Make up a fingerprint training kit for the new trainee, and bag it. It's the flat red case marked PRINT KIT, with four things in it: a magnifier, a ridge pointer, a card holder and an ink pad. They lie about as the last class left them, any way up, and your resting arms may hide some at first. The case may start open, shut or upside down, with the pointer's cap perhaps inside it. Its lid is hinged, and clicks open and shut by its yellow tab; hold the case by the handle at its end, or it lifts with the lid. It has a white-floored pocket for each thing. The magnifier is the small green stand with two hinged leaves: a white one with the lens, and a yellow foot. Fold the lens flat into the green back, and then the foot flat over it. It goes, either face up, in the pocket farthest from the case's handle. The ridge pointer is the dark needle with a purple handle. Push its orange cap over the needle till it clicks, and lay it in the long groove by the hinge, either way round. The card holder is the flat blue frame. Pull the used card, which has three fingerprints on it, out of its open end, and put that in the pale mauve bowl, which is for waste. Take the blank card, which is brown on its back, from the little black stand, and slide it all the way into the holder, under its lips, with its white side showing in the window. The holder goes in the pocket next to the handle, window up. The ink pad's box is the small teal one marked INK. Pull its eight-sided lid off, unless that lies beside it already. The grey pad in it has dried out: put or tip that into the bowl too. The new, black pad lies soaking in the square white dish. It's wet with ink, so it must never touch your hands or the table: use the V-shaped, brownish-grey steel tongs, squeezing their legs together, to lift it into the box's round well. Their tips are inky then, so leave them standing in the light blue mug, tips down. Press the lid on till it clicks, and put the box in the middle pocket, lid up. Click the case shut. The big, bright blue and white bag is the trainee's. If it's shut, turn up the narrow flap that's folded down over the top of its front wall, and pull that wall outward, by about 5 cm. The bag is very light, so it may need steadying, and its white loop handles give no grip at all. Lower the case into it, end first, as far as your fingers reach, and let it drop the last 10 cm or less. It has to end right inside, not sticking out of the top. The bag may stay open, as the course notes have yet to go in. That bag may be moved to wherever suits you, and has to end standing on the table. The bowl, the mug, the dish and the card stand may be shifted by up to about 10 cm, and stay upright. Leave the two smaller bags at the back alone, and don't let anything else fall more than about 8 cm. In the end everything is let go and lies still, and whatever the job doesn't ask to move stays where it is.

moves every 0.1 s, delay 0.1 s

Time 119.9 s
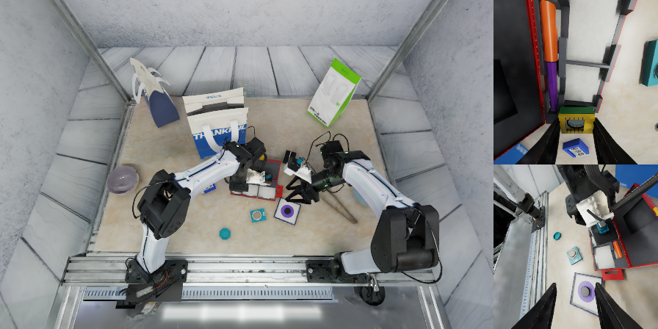C565 R532682307422560485518545587051 L492705324499600501496501400042

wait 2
L498502500500503500490
L495503500500506500490
L494504500500507500490
L492506499500509500490
L491507498500511501490
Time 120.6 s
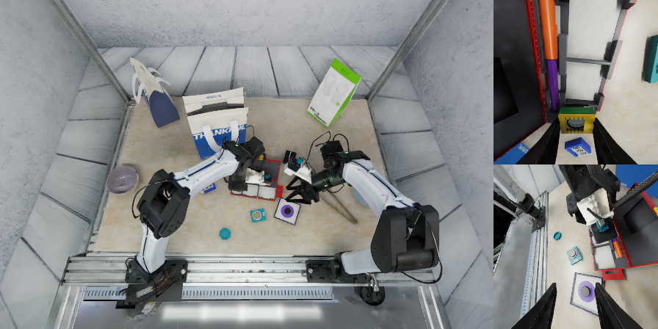C565 R532682307422560485518545587051 L491705325499600501493501400042

L492506497500511501490
L495502498501508500490
L498501498501506499490
L498500498501504499490
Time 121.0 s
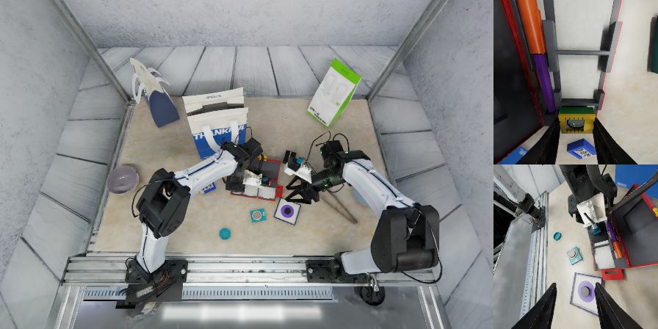C565 R532682307422560485518545587051 L489707325498600500486500401042

L499499499501503499490
L499498499
L499497499
L500496500
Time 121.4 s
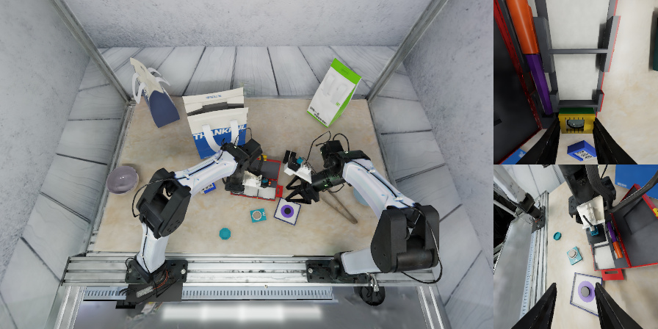C565 R532682307422560485518545587051 L489708324497600500483500401042

L500495500
L500494500
L500495500
L500498500
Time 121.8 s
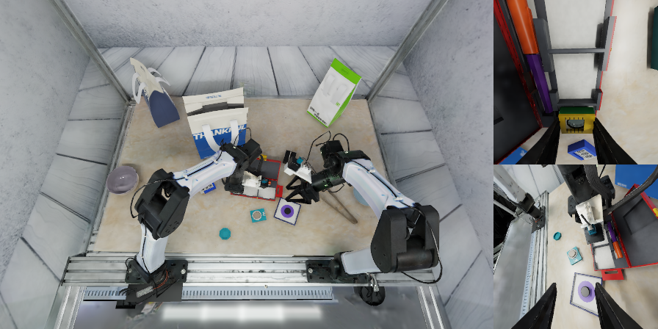C565 R532682307422560485518545587051 L489707325498600501483501402042

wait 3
L499504499
L499507498498500501490
L499509498
L499510498498500502490
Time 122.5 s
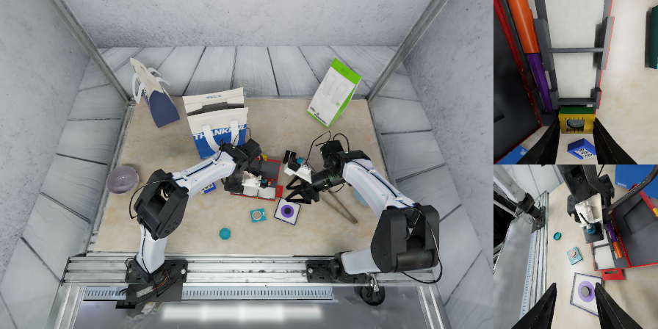C565 R532682307422560485518545587051 L489707324498600501483501402042

L498513498497500503490
L498516497496500503490
L498515497496500503490
L498515497496500503490
L498515497496500503490
L498515497496500503490
L498515497496500503490
L498513498497500503490
L499506499
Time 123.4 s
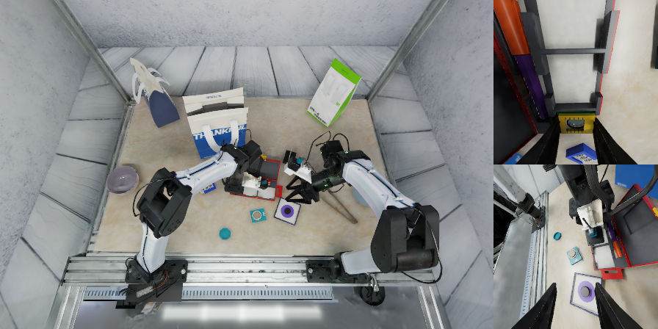C565 R532682307422560485518545587051 L489709324497600499483499402042

L499506499
L500500500500500500490
hold
hold
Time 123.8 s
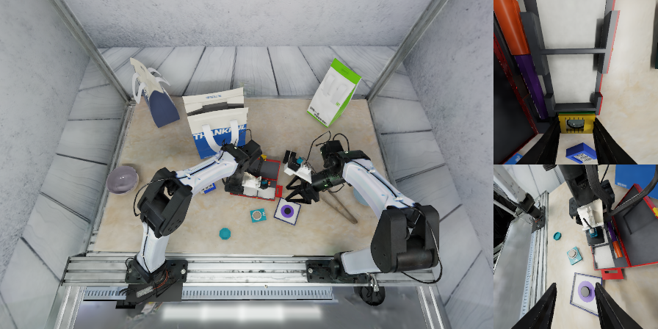C565 R532682307422560485518545587051 L489709324496600499483498402042

hold
L500500500500500500514
L500500500500500500508
L500500500500500500507
hold
L500498500
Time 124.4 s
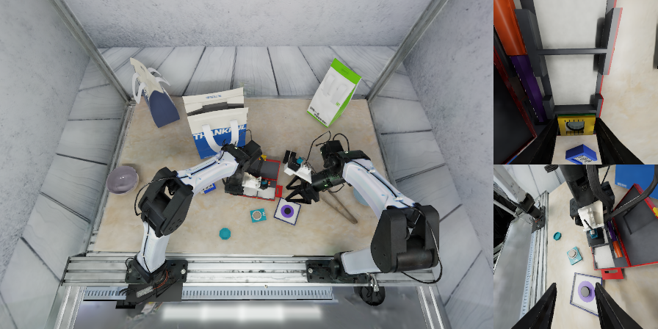C565 R532682307422560485518545587051 L488710324496600498483498402050

L500497500
L500498500
L500498500
L500498500
L500489500
L500479500
L500471500
L501463501
L502458502
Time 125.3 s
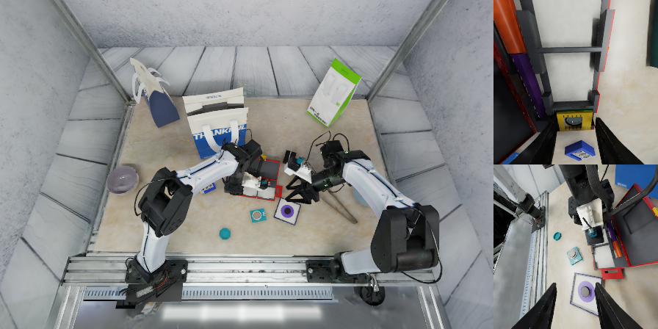C565 R532682307422560485518545587051 L488708323495600497483496402050

L501455501
L500464500
L499474499
L487481497503495490500
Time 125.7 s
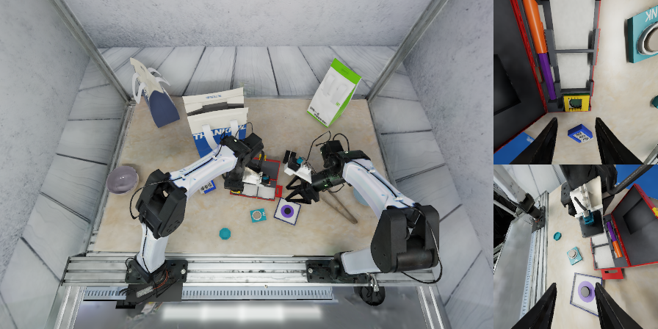C565 R532682307422560485518545587051 L489699324495600498483497402050

L475481496505490480500
L467480496507487471500
L473480501510486465500
R489501503506497500500 L482485505511487463500
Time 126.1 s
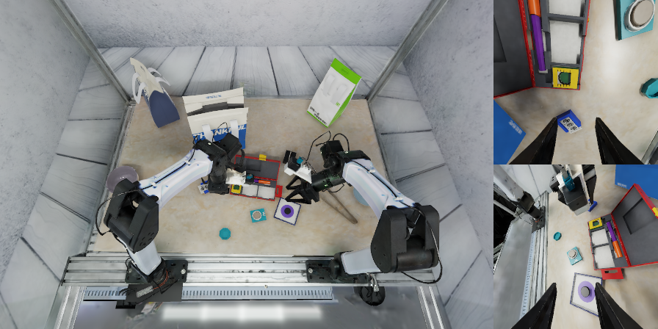C565 R532682307422560485518545587051 L475696320509600499495500400050

R479501506511494500500 L486490505511488462500
R470501510516492500500 L486495506511489462500
R466500511519491500500 L485496506513489461500
R467500514521492500500 L485499506514490461500
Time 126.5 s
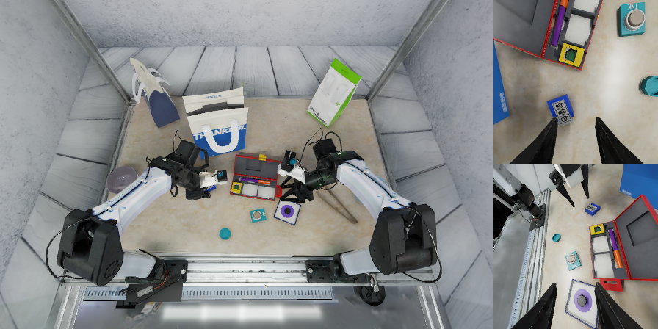C565 R526682309422561485511537592051 L462696318538592509516503401050

R468501516522493499500 L485500507515490461500
R468501517522494499505 L484503508516491462500
R468501518523494498505 L482504509518491462500
R468501519523494499500 L480504508519492463500
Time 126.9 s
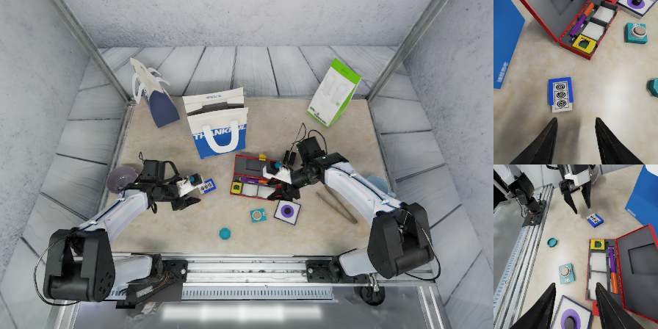C565 R515683311423562487500521598055 L451703315562575524537500407050

R468501521524494499500 L478505508520492464500
R477501519518497499500 L489497509518497474500
R487501517513499498500 L500488509517502484500
R495501514508501498500 L507481511516506492500
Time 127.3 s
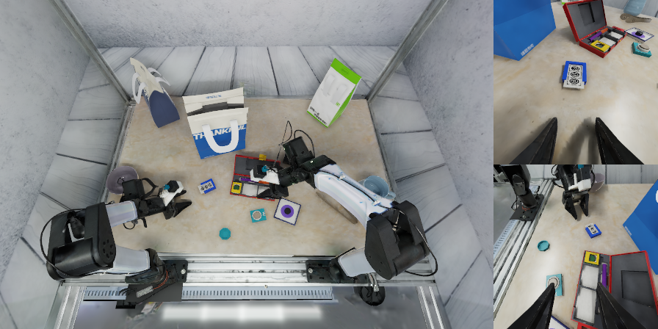C565 R507683313423563491493505600056 L442710315574554539551491415050

R497501511506502498500 L507486507511505494500
R498502508505502498500 L506490504508504496500
R498502507505501498500 L506492503506503496500
R498502505503501499500 L504495501504503497500
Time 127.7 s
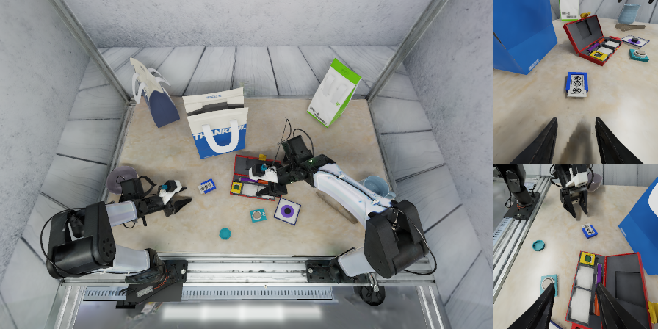C565 R507683316424564494493501600056 L443706317578546543549499413050

R499501503 L504498499502502498500
L503500498
hold
L501501498
